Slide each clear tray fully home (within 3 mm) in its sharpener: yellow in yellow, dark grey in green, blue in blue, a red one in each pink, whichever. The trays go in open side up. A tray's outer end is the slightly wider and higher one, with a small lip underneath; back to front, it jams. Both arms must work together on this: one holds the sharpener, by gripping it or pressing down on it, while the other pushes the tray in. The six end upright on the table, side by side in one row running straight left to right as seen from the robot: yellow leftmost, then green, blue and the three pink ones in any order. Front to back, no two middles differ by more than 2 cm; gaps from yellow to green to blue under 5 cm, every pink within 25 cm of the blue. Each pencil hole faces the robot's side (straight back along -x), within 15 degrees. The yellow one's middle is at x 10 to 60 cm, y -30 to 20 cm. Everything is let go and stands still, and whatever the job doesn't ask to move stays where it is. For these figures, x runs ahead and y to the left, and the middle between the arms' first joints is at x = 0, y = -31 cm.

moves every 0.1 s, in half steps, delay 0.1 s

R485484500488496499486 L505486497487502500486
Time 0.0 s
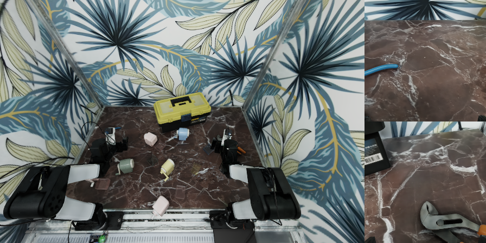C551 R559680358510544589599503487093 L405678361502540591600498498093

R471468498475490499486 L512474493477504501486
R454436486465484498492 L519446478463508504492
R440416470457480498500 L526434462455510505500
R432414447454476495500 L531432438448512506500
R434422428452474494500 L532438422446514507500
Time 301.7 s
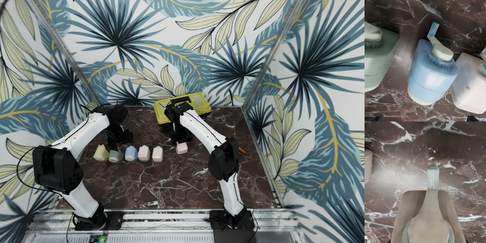C551 R498665340500600492597502525053 L422669337504599490592500539074

R534522548500550500490
R534524548500550500490
R536524548500550500490
R538526549501550502490
R538528549501548502490
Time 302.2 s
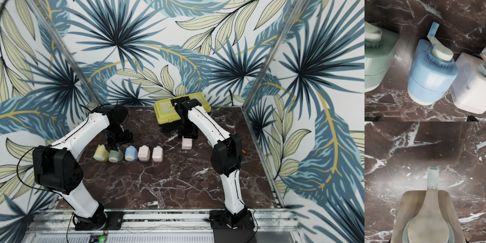C551 R507668348498600491600502494053 L422669337504599490592500539074

R540530547500548500490
R541536544498548499490
R544540542498548499490
R546538543500550500490
R547540539498550499490
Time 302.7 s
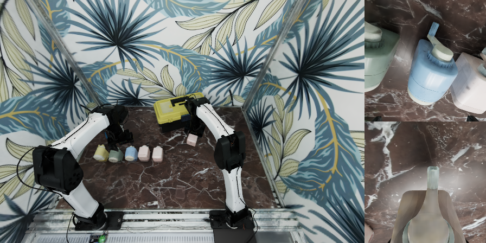C551 R516671356494600492593503464053 L422669337504599490592500539074

R550548536496550499490
R550556529494548498490
R551560526494546498490
R534548518496532499490
R530544513496524499490
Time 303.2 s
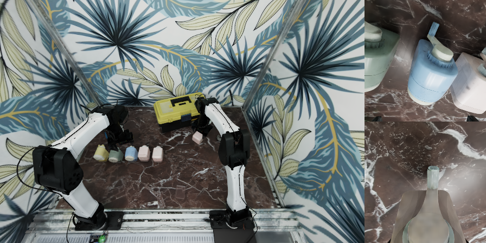C551 R526677362492599493578502437053 L422669337504599490592500539074

R527542506494518498490
R522538502494512498490
R515540500494508498490
R510544501496504499490
R506546500
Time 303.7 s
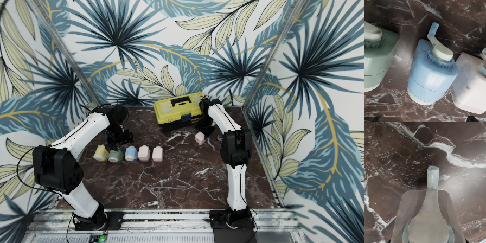C551 R529680363490599493571502430053 L422669337504599490592500539074

R504546499
R506540502
R506538502
R506536502
R506538500
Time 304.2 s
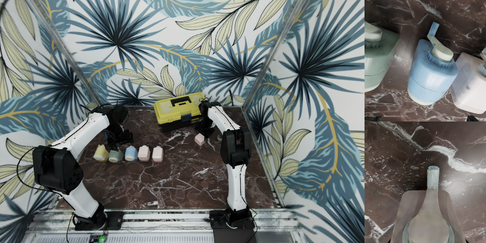C551 R529684363490599492571502430053 L422669337504599490592500539074

R506538500
R507540498
R507534498
R507530498
R507524498
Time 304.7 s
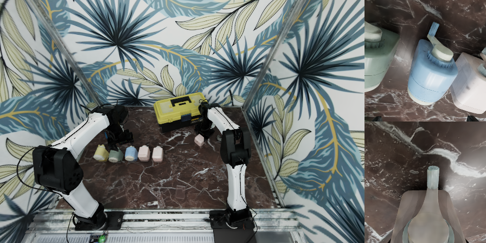C551 R529687363490599492571502430053 L422669337504599490592500539074

R507524498
R507524498
R507524496
R506520495
R505512497
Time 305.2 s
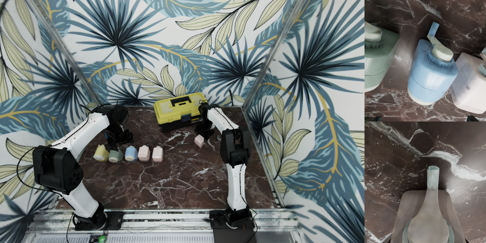C551 R530688363490599492571502429053 L422669337504599490592500539074

R503512497
R501512496
R501512496 L509478505509500505500
R501512496 L520454510518500510500
R503512497 L540426512530498517500
R501512496 L549406510540496527500
R503512497 L556410500544494528500
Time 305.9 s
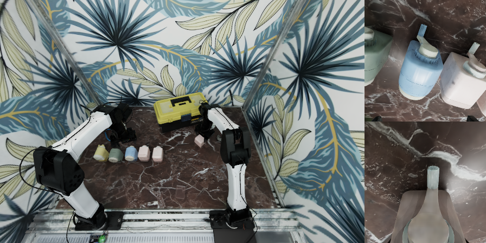C551 R530688363490599492571502429053 L428664339500600497593501537074

R501512496 L554422493544492528500
R501512496 L540444491537490523500
R501512496 L541462487534490525500
R501512496 L548470485535492523500
R501512496 L550474486534494520500
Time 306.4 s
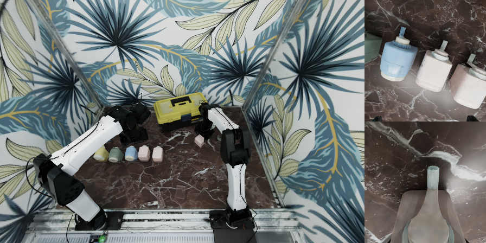C551 R530688363490599492571502429053 L443654336487598518593506535074

R501512496 L551484482534496520500
R503512497 L550496479534496520500
R501512496 L548504479531498522500
R501512496 L550518473531500522500
R501512496 L546528470532502524500
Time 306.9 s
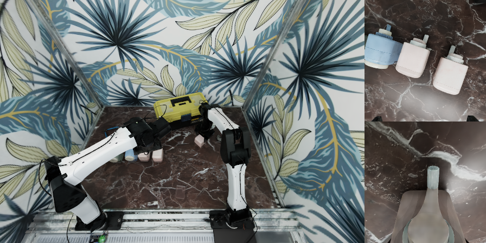C551 R530688363490599492571502429053 L457653329479592534594510532074

R501512496 L540528472531502522500
R501512496 L544528471535504517500
R501512496 L544528471538504513500
R501512496 L541524475534506512500
R501512496 L544526471537508509500
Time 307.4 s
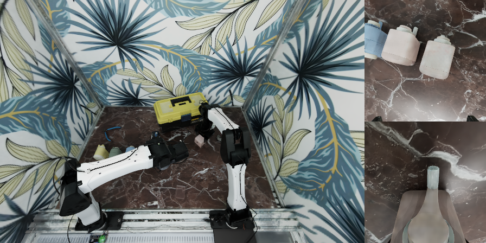C551 R530688363490599492571502429053 L468659319472583548595517527074

R501512496 L546526470538508507500
R501512496 L540524472536508504500
R501512496 L543526469537510503500
R501512496 L541528466538512499500
R501512496 L539526468536512498500
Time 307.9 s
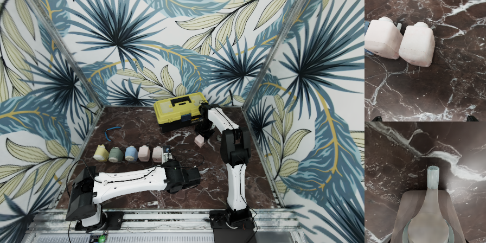C551 R530688363490599492571502429053 L478665310474574562596517521074

R501512496 L542530463537514496500
R501512496 L543530461538514492500
R501512496 L536528465535514494500
R501512496 L537532459534516489500
R501512496 L535534458533516487500
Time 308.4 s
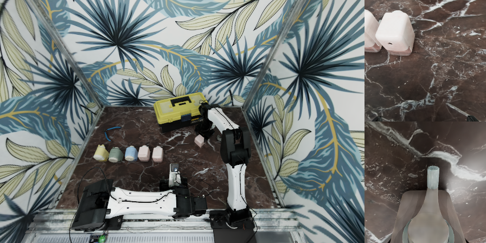C551 R530688363490599492571502429053 L487672300482563576598513512074

R501512496 L533532460531516486500
R501512496 L532538455532518484500
R501512496 L533540453530518482500
R501512496 L528540454530518484500
R501512496 L524542455528518483500
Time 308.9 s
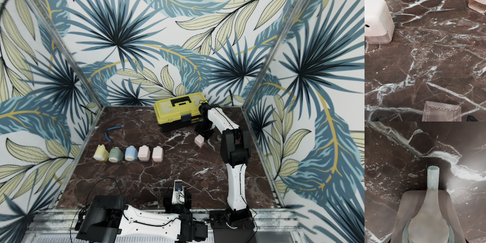C551 R530688363490599492571502429053 L493681288496553585600505502074

R501512496 L518540461524516484500
R501512496 L512536468521514485500
R501512496 L510528474519512487500
R501512496 L506516485518510489500
R501512496 L499514489516508494500
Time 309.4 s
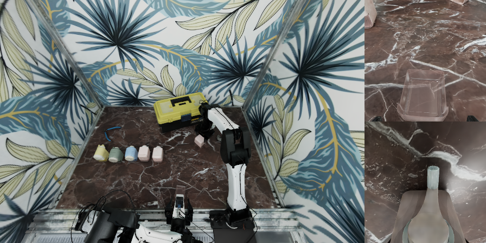C551 R530688363490599492571502429053 L496689280507546589600499493074

R501512496 L494512492513508498500
R501512496 L492514493513508500500
R501512496 L490514493512508501500
R501512496 L492512493512508501500
R501512496 L492514493513508504500
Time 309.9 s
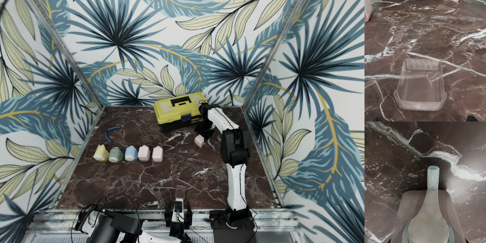C551 R530688363490599492571502429053 L496692277510544589599497490074

R501512496 L492512493513508504500
R501512496 L490510497512506503500
R501512496 L492504500510506501500
R501512496 L493498502510504501500
R501512496 L493498504510504501500
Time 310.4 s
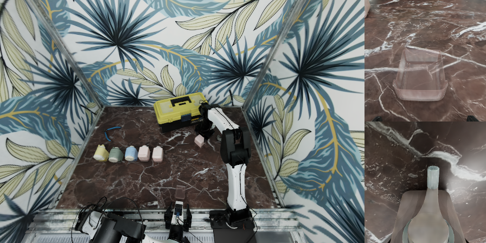C551 R530688363490599492571502429053 L496695276511543590599499488074

R501512496 L495496503510504501500
R501512496 L495496503510504501500
R501512496 L495498503510504503500
R501512496 L495498503508504502500
R501512496 L495498503
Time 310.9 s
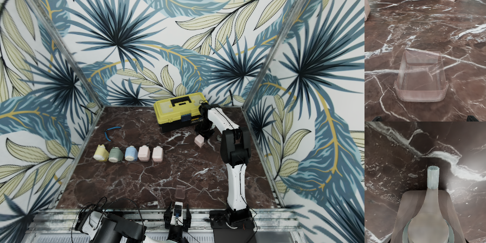C551 R530688363490599492571502429053 L496695276513540591599499487074

R501512496
R501512496
R501512496
R501512496
R501512496 L509504511497502497500
R501512496 L516510524497504495500
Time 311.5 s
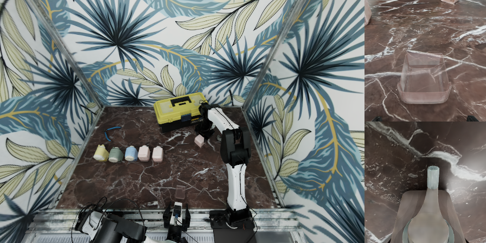C551 R530688363490599492571502429053 L495695276513538592599500486074

R501512496 L513510535
R501512496 L511502539
R501512496 L513490533498500493500
R501512496 L509492526
R501512496 L508492515
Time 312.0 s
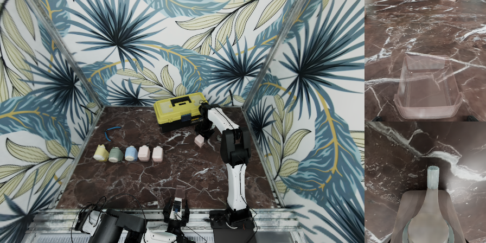C551 R530688363490599492571502429053 L495698281515537592599500484074

R501512496 L505492512497498497500
R501512496 L504492507
R501512496 L504492507
R501512496 L502492507
R501512496 L502492507
R501512496 L505492506496498499460
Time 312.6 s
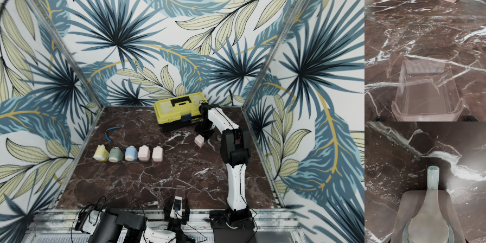C551 R530688363490599492571502429053 L495698283515537592599500484074

R501512496 L505492504496498499460
R501512496 L504494499497500497460
R501512496 L504498499497500497460
R501512496 L502498499496500499460
R501512496 L502502499498500499460
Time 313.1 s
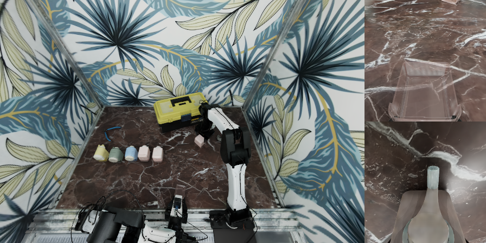C551 R530688363490599492571502429053 L495697283515538591599499484047

R501512496 L510492515
R501512496 L520482531
R501512496 L539478551499506496490
R501512496 L553478560500514492490
R501512496 L563484562501522490490
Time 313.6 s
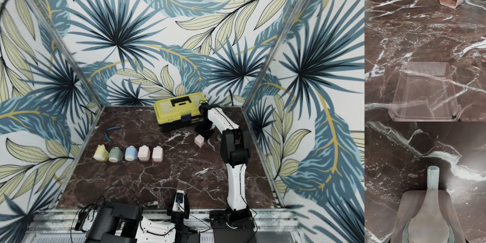C551 R530688363490599492571502429053 L498694289515539591599498485047

R501512496 L557490540502520492490
R501510496 L558490544502528492490
R501512496 L554486556504534493490
R501512496 L548486556504534493490
R501512496 L548480569504540493490
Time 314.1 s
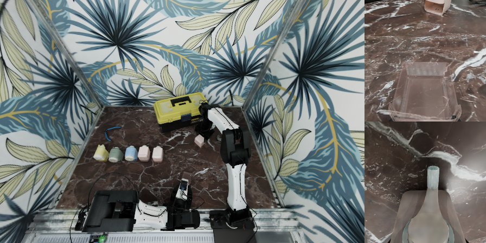C551 R530688363490599492571502429053 L503695301525540588596499473047

R501512496 L555478567504546493490
R501512496 L549480567504554493490
R501512496 L550476569504556493490
R501512496 L548470569505558491490
R501512496 L548466564507560490490
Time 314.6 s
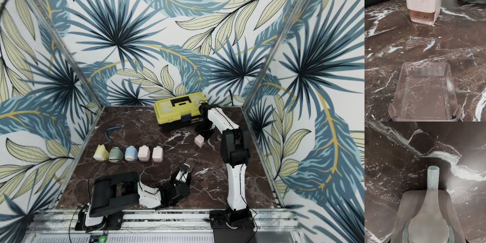C551 R530688363490599492571502429053 L506696319542542581588502453047

R501512496 L535468565507558490490
R501510496 L525470562508554488490
R501512496 L525474537506544487490
R501512496 L512484529505532489490
R501512496 L505494525505520489490
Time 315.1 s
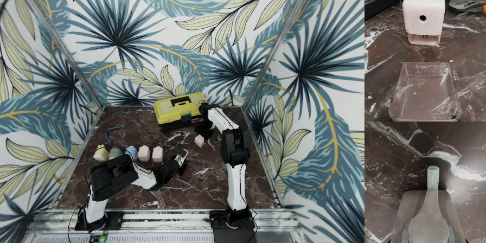C551 R530688363490599492571502429053 L505694335559542569576501435047

R501512496 L498500529505514491490
R501512496 L508508529505508491490
R501512496 L522516523504508493490
R501510496 L535516515502508492490
R501512496 L540504514505508489490
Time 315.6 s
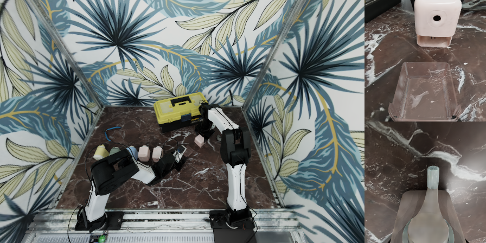C551 R530688363490599492571502429053 L504696341561542567573502432047

R501512496 L536498513505506489490
R501512496 L532502512505504491490
R501512496 L530502511502504492490
R501512496 L528502512502504492490
R501512496 L526504512502504492490
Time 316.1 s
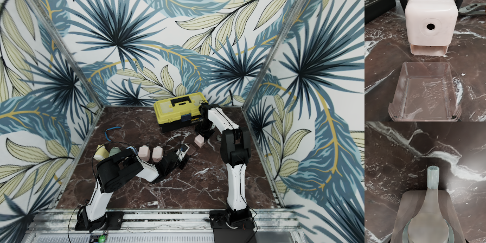C551 R530688363490599492571502429053 L508696344563540566572501431047

R501512496 L521510508502504494490
R501512496 L515512505
R501512496 L512510501
R501512496 L512508501
R501512496 L512508501
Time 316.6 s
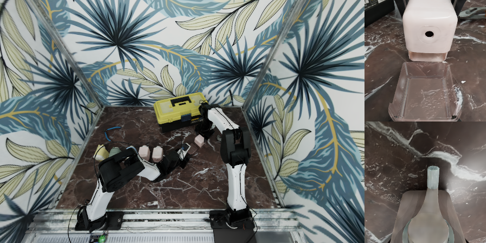C551 R530688363490599492571502429053 L510696345564540566572501431047

R501512496 L512508501
R501512496 L510504501
R501512496 L508496500502502494490
R501512496 L506494502
R501512496 L504494501
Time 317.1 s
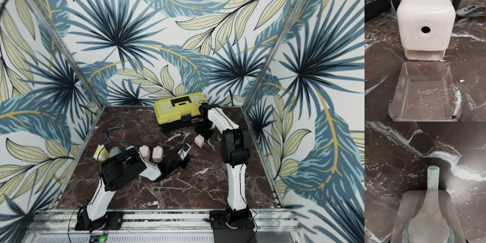C551 R530688363490599492571502429053 L511697345565539565571500430047

R501512496 L502496501
R501512496
R501512496
R501512496
R501512496
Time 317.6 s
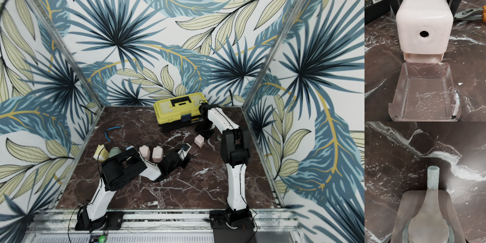C551 R530688363490599492571502429053 L511697345566538565571499429047

R501512496
R501512496 L505504504499494502490
R501512496 L510506507499488502490
R501512496 L514506510500488500490
R501512496 L512506510499490502490
R501512496 L508510507497494503490
R501512496 L512508510496496505490
R501512496 L508502507499498504490
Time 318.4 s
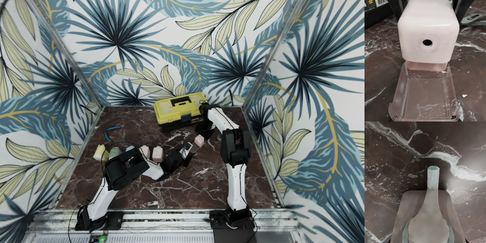C551 R530688363489599492570502429053 L514697348564536568573499432047

R501512496 L503498503
R501512496 L500492500502498501490
R501512496 L500488500502498499490
R501512496 L500488500
R501512496 L500488500
R501512496 L499488502
R501512496 L500488500
R501512496 L503486505
R501512496 L506484508503498497490
R501512496 L511484512
R501512496 L516484515
R501510496 L521486521
R501512496 L522490523
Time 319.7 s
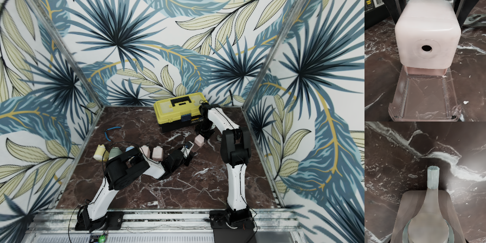C551 R530688363489599492570502429053 L515696349563537568574499432047

R501510496 L522494523
R501510496 L522498523
R501512496 L520498518
R501512496 L520496516
R501512496 L522496517
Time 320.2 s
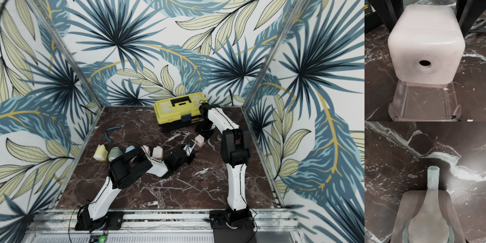C551 R530688363489599492570502429053 L519697352562536569574500433047

R499512496 L518496516
R501512496 L520496516
R499510496 L520496518
R501512496 L518496516
R499512496 L518496516
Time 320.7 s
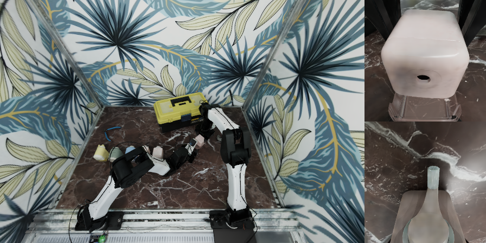C551 R530688363489599492570502429053 L521697354562536570575501433047

R499512496 L518494516
R499510496 L518496516
R501512496 L520494516
R501512496 L520494516
R499512496 L520494516
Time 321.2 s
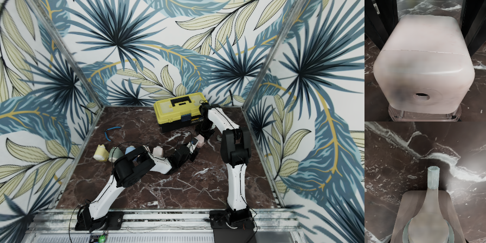C551 R530688363489599492570502428053 L523697357562536570575501434047

R499510496 L517494511
R499510496 L512496508
R499510496 L511494505
R499510496 L511494505
R499510496 L509494505
R501510496 L509494505
R501510496 L509494505
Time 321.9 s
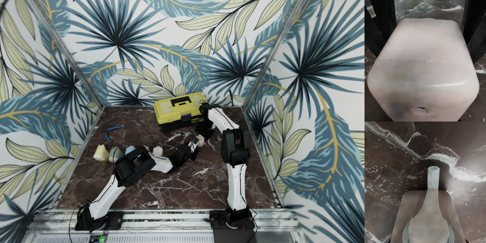C551 R530688363489599492570502428053 L524697358562536570575501433047

R501510496 L507494504
R497510495 L505494504
R497510495 L503496503
R495510494 L501494502
R495510494 L501494502
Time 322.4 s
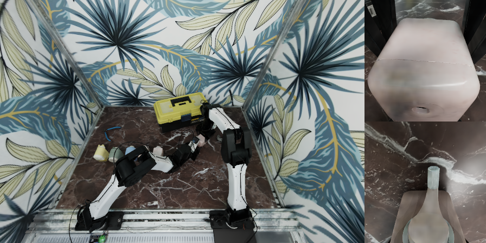C551 R531688364490599492569502428053 L525697358563536569574501433047

R495510494 L501496502
R495510494 L500496500499498498525
R495510494 L498496499499498498525
R493510494 L492496493501498498523
R493510494 L482504484
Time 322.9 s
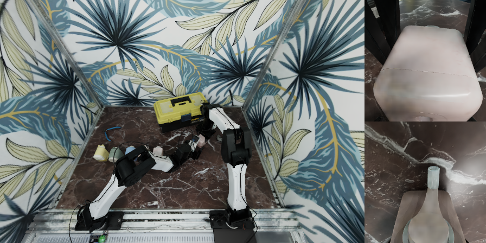C551 R531688364490599492569502427053 L526695359564534569574497433071

R493510494 L461514463501500511500
R493510494 L441518445500502513500
R495510494 L450510452502502513484
R493510494 L471492471506500508484
R493510494 L486492485506500508491
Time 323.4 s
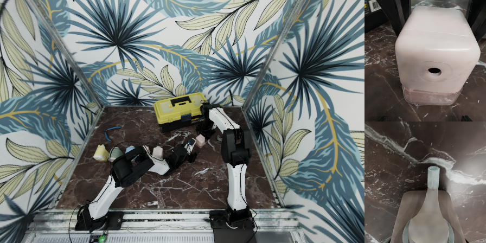C551 R531688364490599492569502427053 L520697355564535569575495434061

R493510494 L488496486505500510500
R493510494 L486500485505500512500
R495510494 L486500485505500512500
R495510494 L491500489505500510460
R493510494 L497500495504500507460
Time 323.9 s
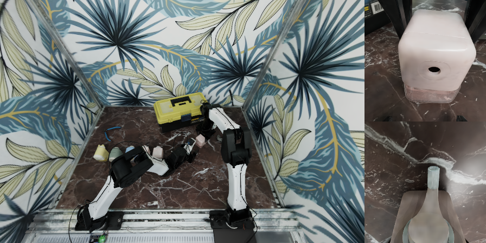C551 R531688364490599492569502427053 L520696354564534569574496433047

R493510494 L512502510502500507472
R495510494 L524504524502500507492
R495510494 L531504530
R493510494 L527516529500500506500
R493510494 L508546515494500513500
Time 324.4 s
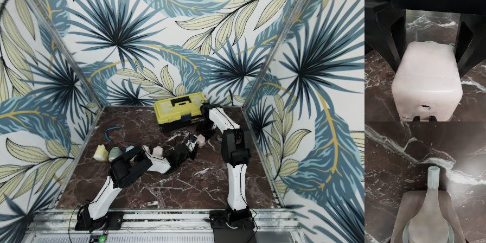C551 R532688364490599493569502427053 L524690357565530570574497433009

R490512491496496499490 L503548509495500511500
R489510488494496498490 L488544492497500512500
R489510488494496498490 L473542477497500510500
R489510488494496500490 L458514479495496511540
R487510488494496500490 L450480487495494511540
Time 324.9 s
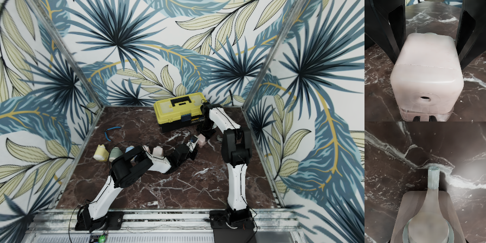C551 R532688364491599494569502427053 L522694356564534569574498433018

R487510488494496500490 L464448502498494506533
R490502485494496500490 L461426511501490502512
R491492483492496500490 L447444509498488508506
R491486481492496500490 L431472509492486514500
R491478481492496500490 L422476510492484514500
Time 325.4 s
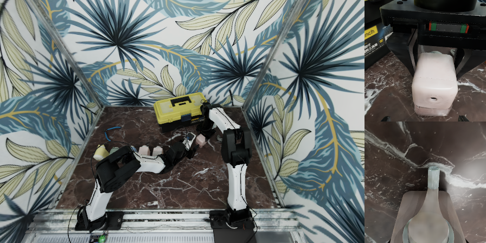C551 R532688364491599493569501428053 L517680354563532571575498434059

R494470486494496500490 L419472512492484512500
R498462491 L417470511493484510500
R481450492498490501490 L414474514493482508500
R465438492502482501490 L411480518495480509500
R448428493506476502490 L407486518493480508500
